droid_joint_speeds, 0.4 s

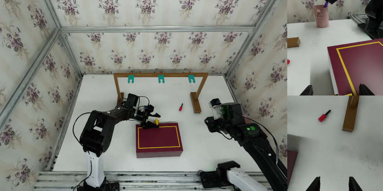R joints 7 49 46 -49 1 1, 241 -279 180, 63 6 -78, 10 -100 0, 38. L joints -26 118 71 -14 72 59, 302 -23 113, -28 -92 -27, -96 29 0, 60. Camera -109 95 891, 61 -6 -79, -10 -99 0

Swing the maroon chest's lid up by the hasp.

[0.00, 0.00, 0.00, 0.00, 0.00, 0.00, 0.60, -0.06, -0.17, -0.02, -0.16, -0.41, -0.11, 0.38]
